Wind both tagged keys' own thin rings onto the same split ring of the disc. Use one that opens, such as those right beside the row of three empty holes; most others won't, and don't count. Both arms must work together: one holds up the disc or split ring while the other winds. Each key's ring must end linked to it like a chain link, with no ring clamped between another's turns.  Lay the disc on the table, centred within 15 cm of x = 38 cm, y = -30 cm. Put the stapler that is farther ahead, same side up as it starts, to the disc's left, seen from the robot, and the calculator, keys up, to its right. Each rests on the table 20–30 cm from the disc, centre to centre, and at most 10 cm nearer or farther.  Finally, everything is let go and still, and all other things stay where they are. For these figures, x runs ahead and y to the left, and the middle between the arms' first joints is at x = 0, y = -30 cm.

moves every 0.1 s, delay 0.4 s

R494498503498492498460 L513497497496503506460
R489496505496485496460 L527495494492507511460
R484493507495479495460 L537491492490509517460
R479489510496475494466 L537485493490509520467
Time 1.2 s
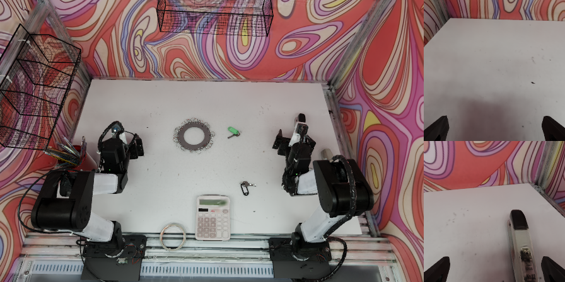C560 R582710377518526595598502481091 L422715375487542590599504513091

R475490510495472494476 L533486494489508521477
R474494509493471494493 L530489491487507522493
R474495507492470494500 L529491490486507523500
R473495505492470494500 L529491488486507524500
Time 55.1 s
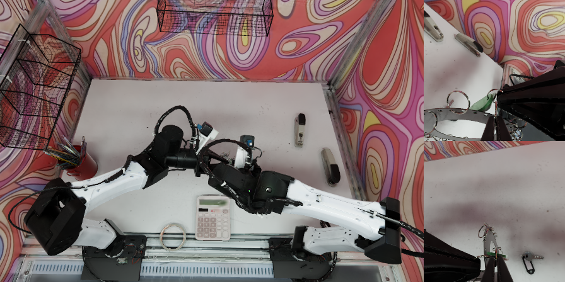C560 R520677331491562578599517498002 L517678330597523499514435425001

R494495500503499503500 L498499507506499498499
R495495500502499503500 L498499506505499498499
R495496499502499502500 L498499506504498499499
R494496499 L498499505504498499499
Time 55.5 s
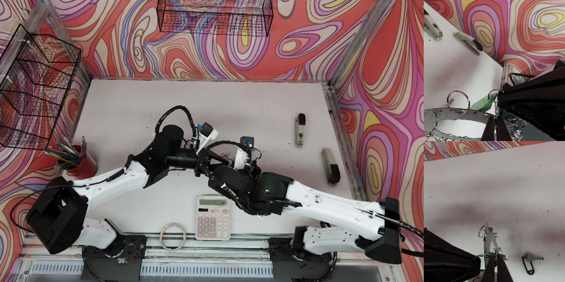C560 R520677331491561579599517499002 L517679330597523498513435425001

R494496499 L497500505504498499499
R494496499 L497500506504498499499
R494496499 L497500506504498499499
R494497499 L497500505504498499499
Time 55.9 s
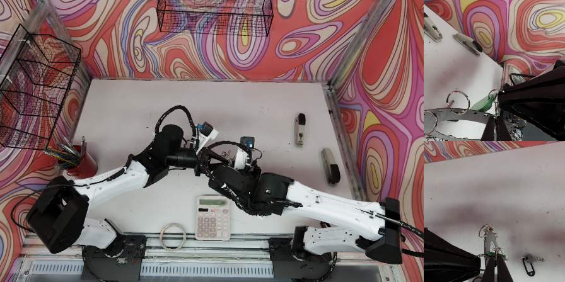C560 R520677331491560580598517499002 L517678330598522498512436424001

R494497499 L497500505504498499499
R494497499 L497500505504498499499
R494497499 L497500505504498499499
R494497499 L497500505504498499499
R494497499501499502508 L497500505504498499499
R494497499 L497500505504498499499
R494497499 L497500505504498499499
R494497499 L497500505504498499499
R494497499 L497500505504498499499
R494497499 L497500505504498499499
R494497499 L497500505504498499499
R494497499 L497500505504498499499
R494497499 L497500505504498499499
R494497499 L497500505504498499499
R494497499 L497500505504498500499
R494497499 L497500505504498499499
R494497499 L497500505503498499499
R494497499 L497500505503498500499
R494497499 L497500505503498500499
R494497499 L497500505503498499499
R494497499 L497500505503498499499
R494497499 L497500505503498499499
R494497499 L497500505503498500499
R494497499 L498500505503498499499
R494497499 L498500505503498499499
R494497499 L497500505503498499499
R494497499 L497500505503498499499
R494497499 L497500505503498500499
R494497499 L497500505503498500499
R494497499 L497500505503498499499
R494497499 L497500505503498499499
R494497499 L497500505503498500499
R494497499 L497501505503498500499
R494497499 L497500505503498499499
R494497499 L497500505503498499499
R494497499 L497501505503498500499
R494497499 L497500505503498500499
R494497499 L497500505503498499499
R494497499 L497500505503498499499
R494497499 L498500505503498499499
R494497499 L497500505503498500499
R494497499 L497500505503498499499
R494497499 L497500505503498499499
R494497499 L497500505503498500499
R494497499 L497500505503498499499
R494497499 L497500505503498499499
R494497499 L498500505503498499499
R494497499 L497500505503498499499
R494497499 L497500505503498499499
R494497499 L497500505503498499499
R494497499 L497500505503498500499
R494497499 L497500505503498499499
R494497499 L497500505503498499499
R494497499 L497500505503498500499
R494497499 L497501505503498500499
R494497499 L497500505503498499499
R494497499 L497500505503498499499
R494497499 L498500505503498499499
R494497499 L498500505503498500499
R494497499 L497500505503498499499
R495499502501499502506 L497500505503498499499
R495500504 L497500505503498499499
R495500504 L497500505503498500499
R499501503 L497500505503498500499
R502501502 L498500504503498499499
R504502501 L498500503503499499499
R503502501 L498501503
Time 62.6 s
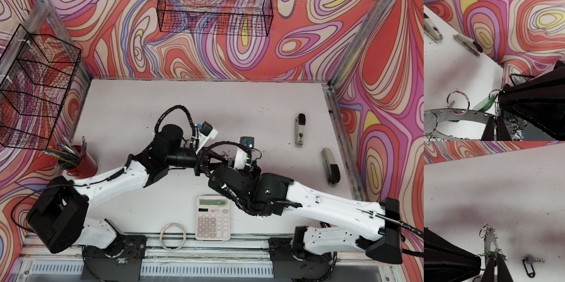C560 R520676331490559580598517499002 L517678331598522498513436424001

R503504501 L498502502
R503505500 L499504500
R502505500 L499504500
R502505499498499498500 L499504500
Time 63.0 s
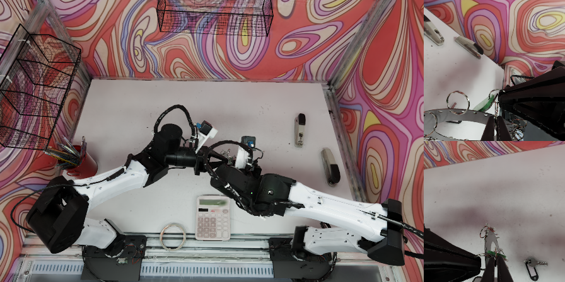C560 R520676332488557581598521500002 L516678331598521499512438423001

R503505499498499498500 L499504500
R503505499 L499504500
R503504500 L499503500
R504500501 L499504499
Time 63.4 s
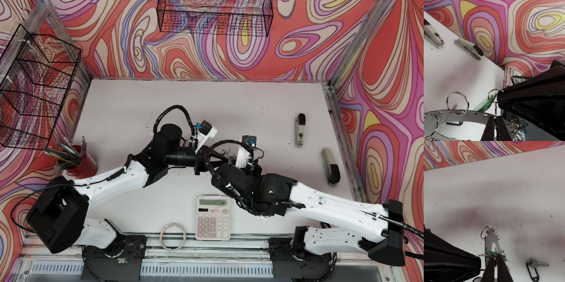C560 R520676332488557581598521500002 L516677331598520499512439422001

R507499503502502497500 L499505497
R507499503502502497500 L499504497
R507499502502502497500 L499505498
R506499502501503498500 L499504498
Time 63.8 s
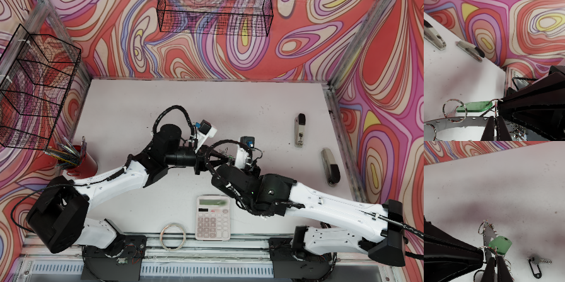C560 R519677331485559579598522502002 L516677332598519501513440421001

R506499502501502498500 L499504498
R505498501495502498500 L498504497494501502499
R503498500488502498500 L497503495490501502499
R501496499483502498500 L496501494486502502499
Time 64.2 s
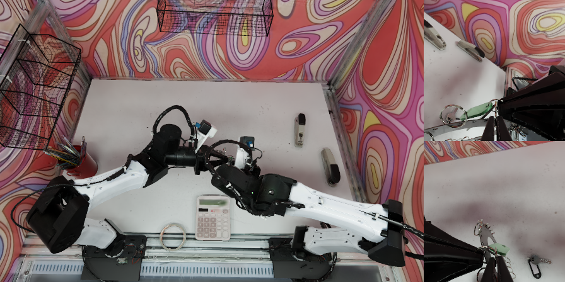C560 R519677331485559579598522502002 L516677332598519501513440421001

R500496498480502499500 L495500493483502501499
R500496497480502500500 L495499491481503501499
R500495496479502501500 L495497490481504501499
R500495496479502501500 L494497490480504501499
R499494496479502501500 L494496489480504502499
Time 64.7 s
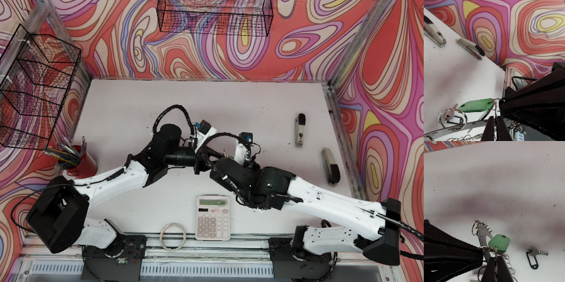C560 R519677331486569571598520500002 L516678332598520500513436424001

R501495497486502500500 L495497490484504502499
R502495497492501500500 L497497491487503502499
R503495498497501500500 L497497492491503501499
R503495501 L498496494493502501499
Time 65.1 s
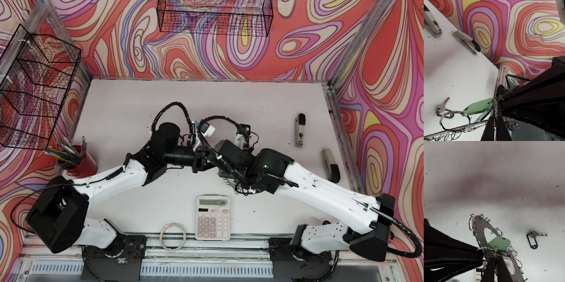C560 R517677330486584552598520494002 L515678331598520496512426434001

R503494502 L498495495495501501499
R503494502 L498495496496501500499
R502495502 L499494497497501500499
R502497502 L499495499
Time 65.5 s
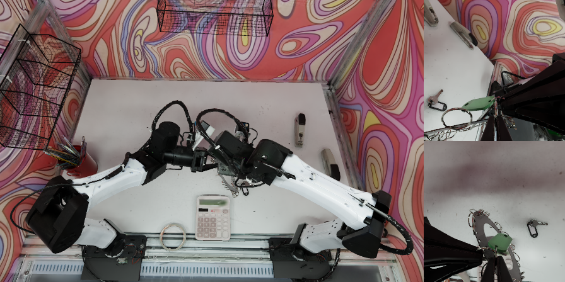C560 R517677329485588546598520493002 L514678330598521492512421439001

R502499502 L499497500
R502500502 L499498500
R502501501
R502501501
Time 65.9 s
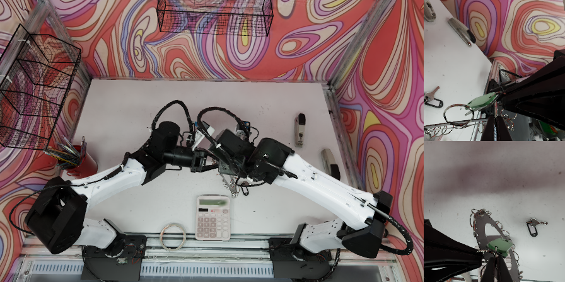C560 R517675329485588546598521492002 L514677329597521491512419442001

R502501501 L500498501
R502501501 L500498501
hold
L501498500
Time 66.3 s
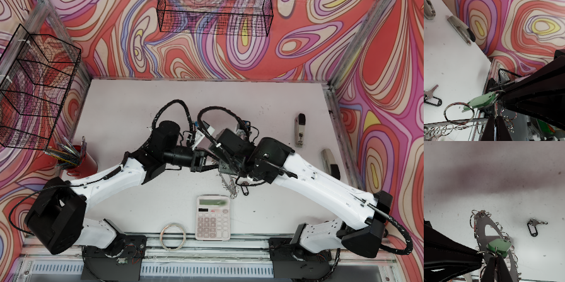C560 R517675329485588546597521492002 L514677329597521490512419443001

L501498500
L501498500
L501498500
L501498500
L501498500
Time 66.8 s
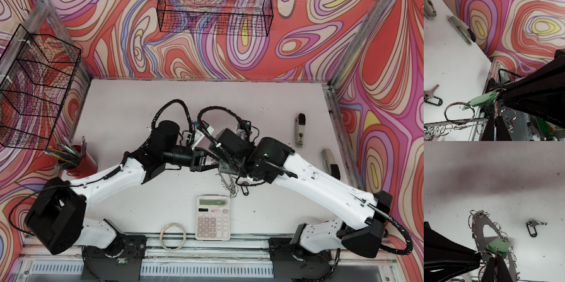C560 R518675330486587547598520491002 L514677329597521491512419443001

L501498500
L501498500
L501498500
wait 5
R500502500493500500500 L500500500500501500499
R500502501486500501500 L499500500500503500499
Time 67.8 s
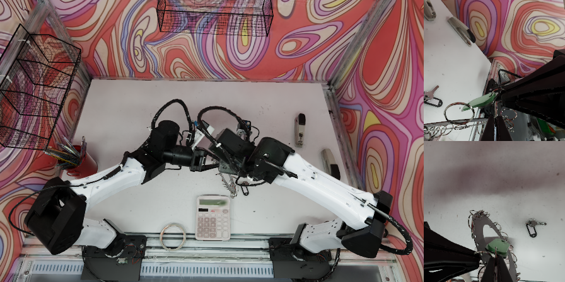C560 R518675330486587547598520491002 L514677329597521491512419443001

R499501501480500502500 L499500500500504500499
R496498497478498504500 L499502498499506501499
R496498491483496504500 L498506498498505502499
R496499488488495503500 L498511498497503502499
R496499488493496502500 L498514499496502503499
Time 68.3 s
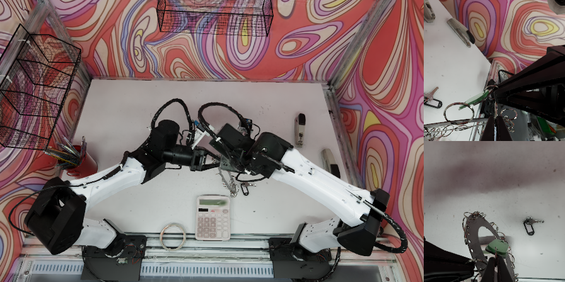C560 R519676332488591539597519486002 L514675329598520490510420441001

R495498492496496502500 L498514499495502503499
R494497494498497502500 L498514499495502503499
R495497496498497502500 L498513500495501503499
R495497497499498502500 L498509499497501502499
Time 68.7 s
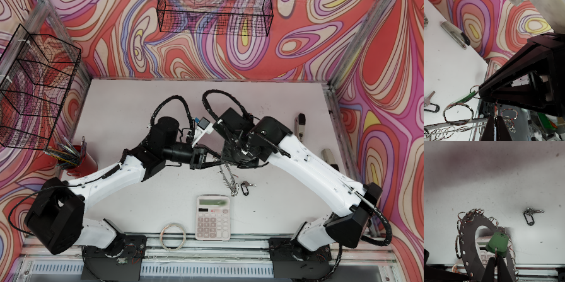C560 R520676332486595528597519483002 L514673329597519488508421439001

R496498498 L499505499
R498499498 L499503499
L500503499
L500502500
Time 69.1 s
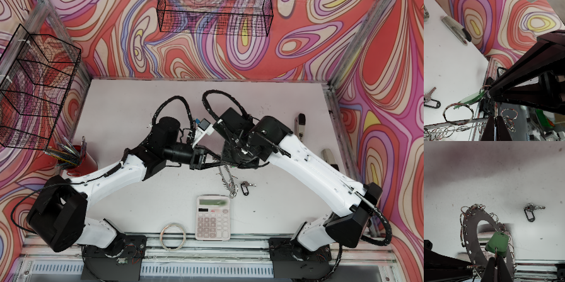C560 R519676331485595526597520484002 L514676329597520486509420441001

hold
hold
hold
hold
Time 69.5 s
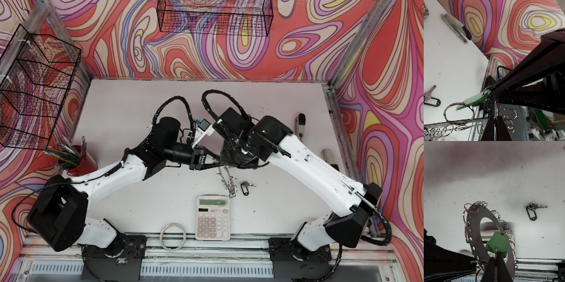C560 R518676330484595525597520485002 L514676329597521486508419441001

hold
hold
hold
hold
hold
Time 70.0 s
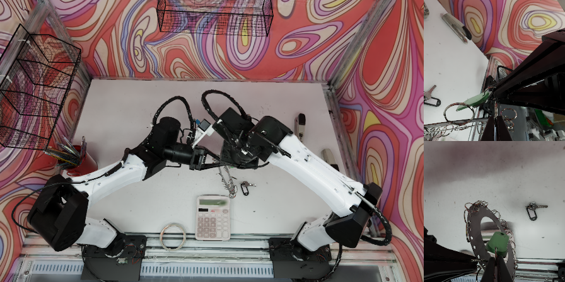C560 R518676330484595525597520485002 L514677329597521485509419442001

hold
L501500500498499500499
R500499499 L502499501497499500499
R500498499501500500500 L504498501495498500499
R500498498 L505497501495498500499
R501498499 L506496501496498500499
R502498500 L506496502
R502498501 L507496503
R502498501 L508495503
R502498500 L508495502
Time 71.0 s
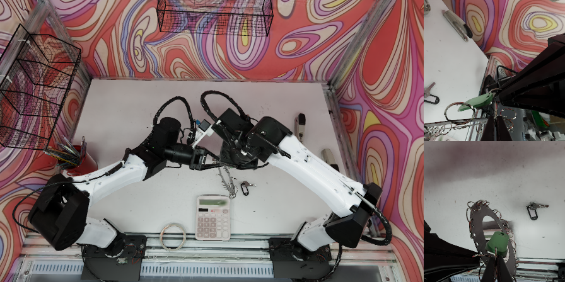C560 R518676330483595525597520486002 L514677329597521485510417445001

L507494503
L506493503
R499498500 L506492503
L505491502502499499499
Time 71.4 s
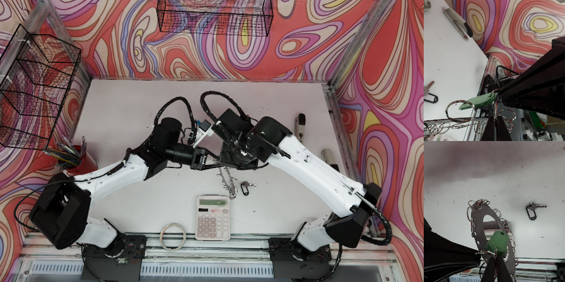C560 R518676330485596525597519486002 L514678329597521485511415448001

L505491502
L505491502503499499499
L504492502
L503493502
